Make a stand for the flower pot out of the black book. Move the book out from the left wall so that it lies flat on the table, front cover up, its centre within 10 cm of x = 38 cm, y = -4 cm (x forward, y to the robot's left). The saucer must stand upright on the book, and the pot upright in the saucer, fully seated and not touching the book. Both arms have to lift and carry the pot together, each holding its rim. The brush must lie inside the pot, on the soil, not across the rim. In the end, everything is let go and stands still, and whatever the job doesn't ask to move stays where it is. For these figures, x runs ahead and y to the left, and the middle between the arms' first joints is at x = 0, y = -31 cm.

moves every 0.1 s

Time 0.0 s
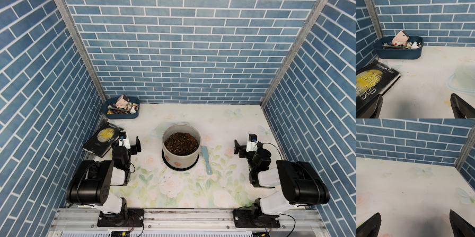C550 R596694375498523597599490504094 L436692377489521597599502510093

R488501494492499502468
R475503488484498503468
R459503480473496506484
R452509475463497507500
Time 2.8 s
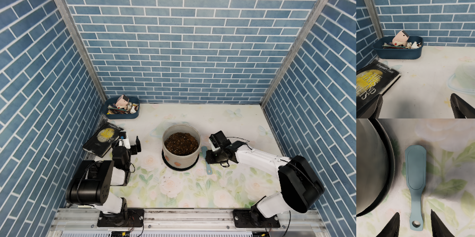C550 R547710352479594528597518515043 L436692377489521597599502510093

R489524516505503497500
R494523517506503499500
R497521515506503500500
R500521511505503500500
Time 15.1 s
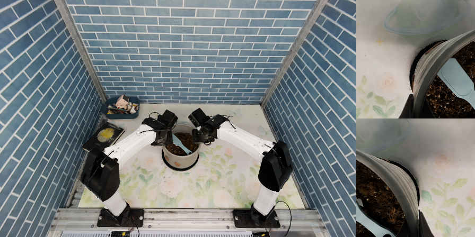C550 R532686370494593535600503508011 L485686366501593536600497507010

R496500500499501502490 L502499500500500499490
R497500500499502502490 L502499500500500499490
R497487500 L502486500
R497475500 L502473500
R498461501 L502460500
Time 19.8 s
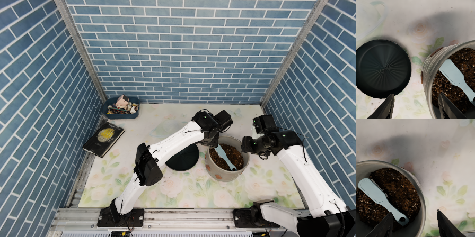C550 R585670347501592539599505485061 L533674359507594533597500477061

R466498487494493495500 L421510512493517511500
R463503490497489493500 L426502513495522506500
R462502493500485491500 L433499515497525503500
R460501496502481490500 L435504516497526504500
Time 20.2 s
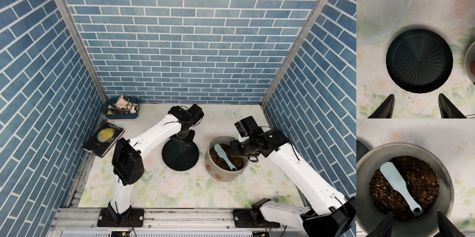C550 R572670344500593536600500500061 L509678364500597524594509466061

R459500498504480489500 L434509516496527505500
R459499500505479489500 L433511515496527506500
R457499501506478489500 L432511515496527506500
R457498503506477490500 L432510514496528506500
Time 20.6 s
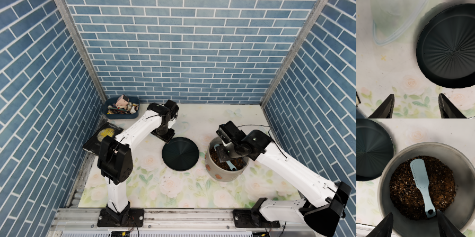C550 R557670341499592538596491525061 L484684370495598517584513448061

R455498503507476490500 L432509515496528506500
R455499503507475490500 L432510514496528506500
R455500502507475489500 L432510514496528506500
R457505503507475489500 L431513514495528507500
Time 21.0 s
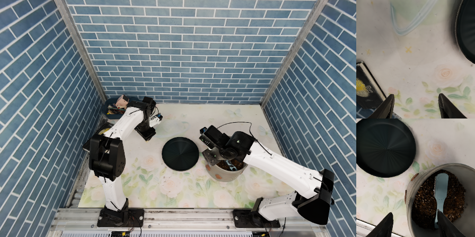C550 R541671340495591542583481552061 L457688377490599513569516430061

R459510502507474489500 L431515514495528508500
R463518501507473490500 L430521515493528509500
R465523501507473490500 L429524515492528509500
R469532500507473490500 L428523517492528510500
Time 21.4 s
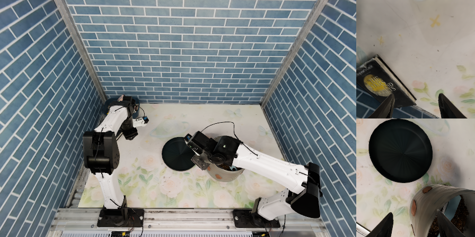C550 R529675340490589545565472571061 L433695382484598508552515416061

R472541499507472488500 L428518520494528509500
R473546498506472488500 L428514523496527510500
R472546499507471489500 L428514522495527510500
R472546499507471491500 L428516523495525509500
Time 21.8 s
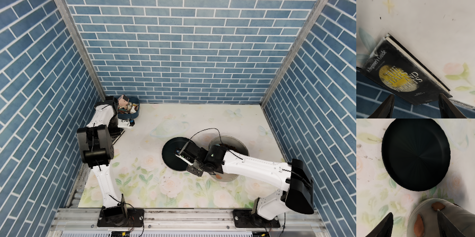C550 R523689338488588545539463584061 L408701389476597508531515406061

R472545498507471491500 L427517524495524508500
R474541498506474492500 L428516526495520506500
R474537497505475493500 L429515526496517505500
R478532497504479495500 L439513524496514503500
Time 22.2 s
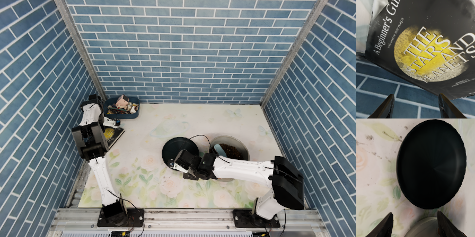C550 R516700338484587546515456589061 L383706400470595511515516402061

R481529496503481495500 L449513517495512502500
R485525495502485496500 L466511509494510500500
R489522495501488496500 L478511503494508498500
R493517495500492497500 L492509496494506497500
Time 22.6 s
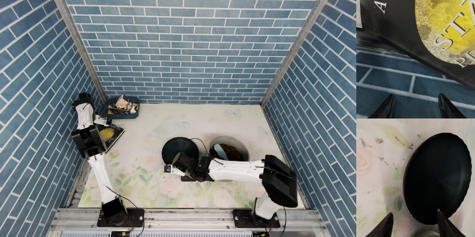C550 R512705338480586546502453588061 L369708406467593513507516402061

R497514495500495497500 L500508493494504496500
R499512494499496497500 L505507491495503496500
R500513494499497497500 L504506494496502497500
R501513494498498497500 L504507494497501497500
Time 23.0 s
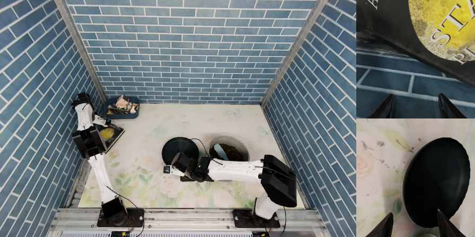C550 R511705338479586547500452588061 L369708406467594511505513401061

R502513494498498497500 L504507495497501497500
R502512495498498497500 L503506496498501497500
R502508496 L502506497
R500503498 L501505498
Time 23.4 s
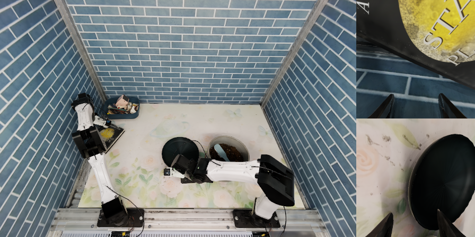C550 R512708337480587545497454589061 L370708405468594509504511401061

L501504499
hold
hold
hold
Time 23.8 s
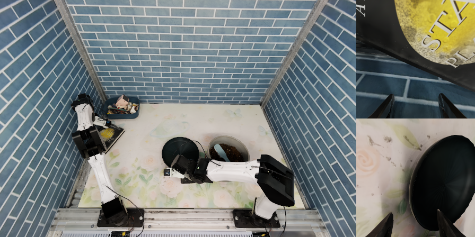C550 R512708336480587545497454589061 L370709404470595509505511401061

hold
hold
L499498501
L499498501
L499498501
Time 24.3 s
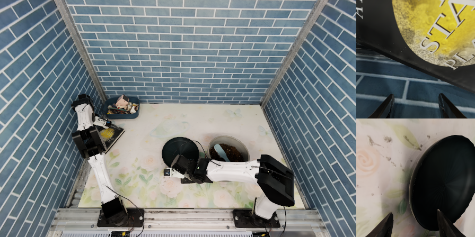C550 R512708336480587545497454589061 L370710404470595508505510401061

R495507501500500500469 L494508500500500501482
R489515501500501500469 L489519497498501500482
R487522505500501500483 L490526497498501500491
R486523509 L493530498
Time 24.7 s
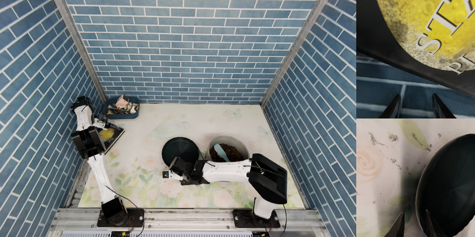C550 R510715336482588543495455589030 L368715403470595507505509400044

R486515513502501503500 L498523500
R487509515502501504500 L500510504
R489502513502501504500 L499500507503501502500
R491498510502501504500 L501499505
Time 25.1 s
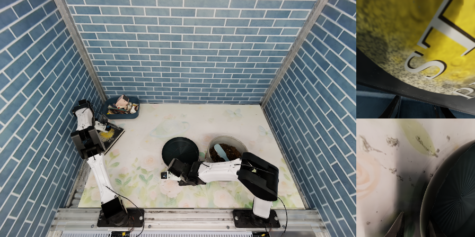C550 R508719337481588544495455589030 L367720403470595507504508400044

R494496508501501503500 L501499503
R495496507 L502495502
R497497506 L502495501
R497497507 L502495501
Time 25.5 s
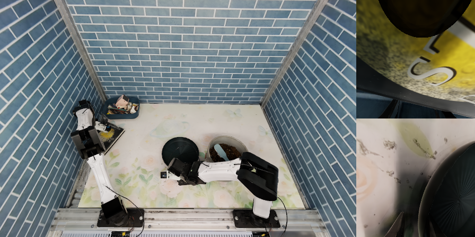C550 R507719338480588544495454589030 L367720403470595507504509400044

R497497506 L501495501
R497497504 L501496500
R497497502 L501496500
R498498500 L500496500
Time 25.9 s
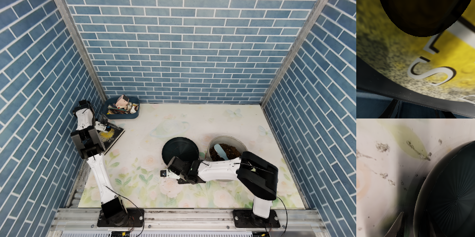C550 R507719339480587544496454589030 L367720403470595508504509401044

L500496500
L500496500
L500496500
L500496500
L500496500
L500496500
L500496500
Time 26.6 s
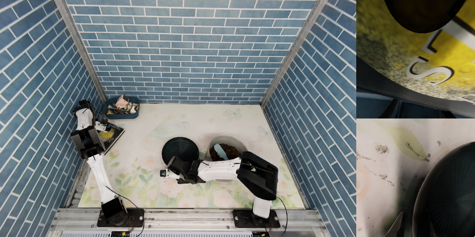C550 R506718339479587545496454589030 L367720403470595507504509400044

L500496500
L500497501
L499497502
L499498502
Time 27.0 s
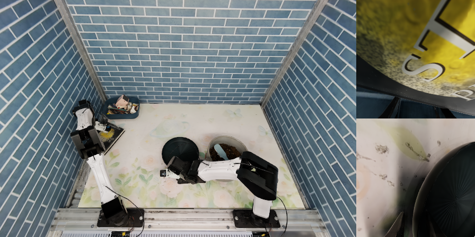C550 R506718339479587545496454589030 L367720402470595507504508400044

L498499503
L499499503
L499499503
R501500500500500500470 L498500502501500501540
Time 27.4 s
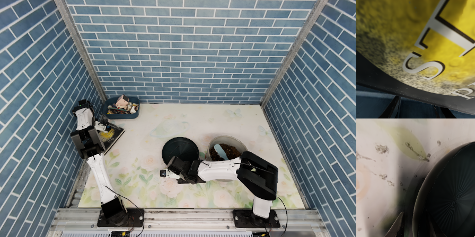C550 R506718339479587545496454589020 L367719403470595507504509400053

R501500500500500500470 L498500502501500501540
R501500500500500500489 L500501500500500500530
L502504497498500499510
L502504497498500499505
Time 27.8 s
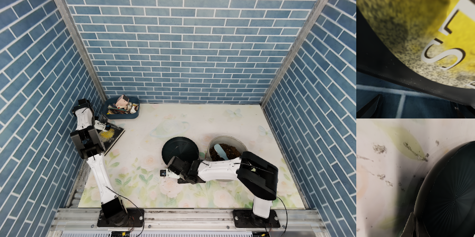C550 R506718340480587545497453588004 L366718404469595509504511401092

L502505496
L502505497
L502505497
R501490499502500500497 L507506495497500497500
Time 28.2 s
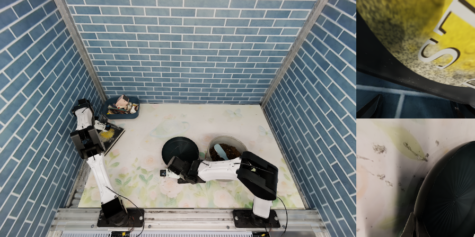C550 R506718340480587545497453588004 L367718404469595509504510401092

R501480499504500500497 L512507494496501495500
R501470500505500500497 L517508493495503493500
R501461501507500500497 L522508493494505491500
R498467501506500500497 L527509492493505490500
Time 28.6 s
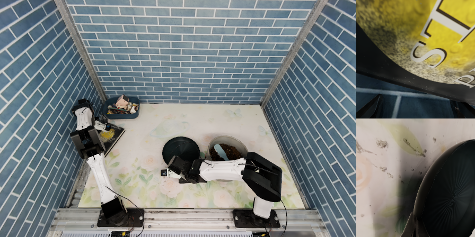C550 R508714339481587545495453588003 L368717402472596506503507400092

R496473504507501502497 L532511491493505488500
R496479506506501502497 L538513488492505484500
R496483506506501502497 L543513485492505480500
R495482507506501503497 L546512483494503474500
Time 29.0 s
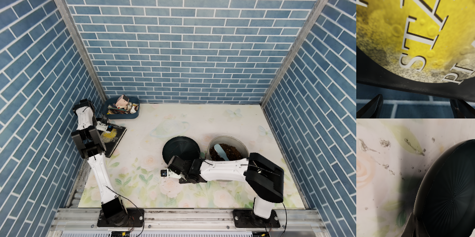C550 R509713338483587546494453588003 L375718399482598502499502400092

R494482507507501504497 L545511482496501470500
R493483507506501504497 L543509480498498468500
R493486505505501504497 L540508478499496468500
R494492504503500503497 L543504474499497474500
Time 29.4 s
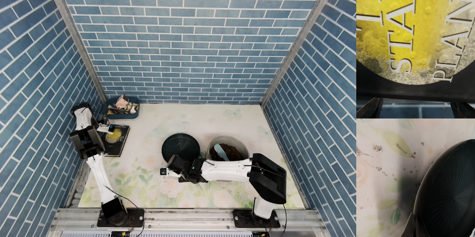C550 R507709340481584550496448586003 L384720394506600500501500400092

R497497502 L548497472499498481500
L545493476500500487500
L545495488502503492500
L547497498504506495500
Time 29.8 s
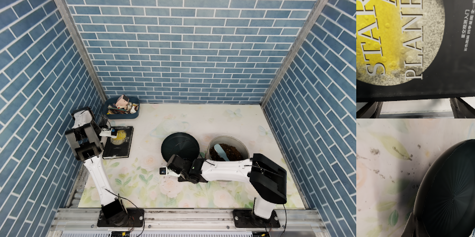C550 R507708340480584551497448585003 L394719384517598496502496400092

L550499499504508496500
L554500502503510496500
L553500504503511497500
R501502500 L550500505502511497500
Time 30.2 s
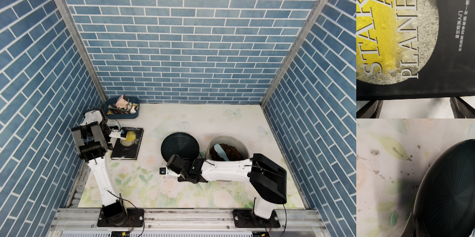C550 R507708340480584551497447585003 L411718383518598495490497401092

R501502499 L550500502502508497500
R501502499 L550500499502505497500
R502502499 L549500496502502497500
R502502499 L550500495502500497500
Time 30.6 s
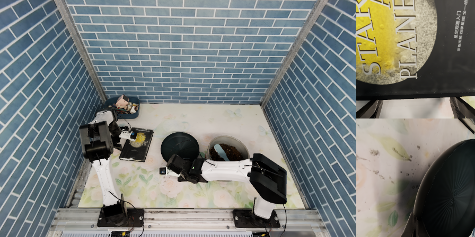C550 R506708340480583551497447585003 L423718383517598494483497401092

R502502499 L550500496502499497500
R502502499 L548500496501498497500
R502502499 L536500498501498497500
R502502499 L530501499501497496500
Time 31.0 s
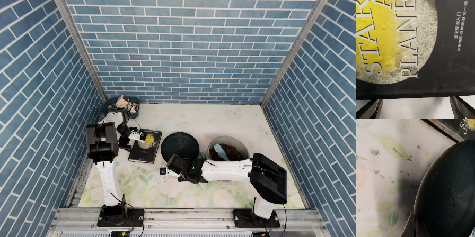C550 R507708340480584551497447585003 L437718381517598494482497402092

R501502499 L526502498501497496500
L526502498501498497500
L526502498502499497500
L524501498502500497500
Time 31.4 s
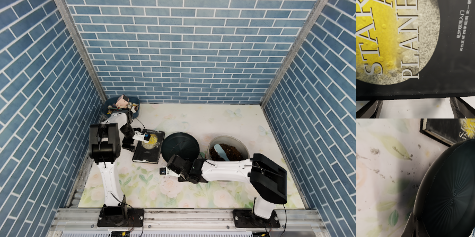C550 R507708340480584551497447585003 L443719380517598495484497401092

L520501498501499496500
L518501499501499496500
L517501499501499496500
L519502498501500497500
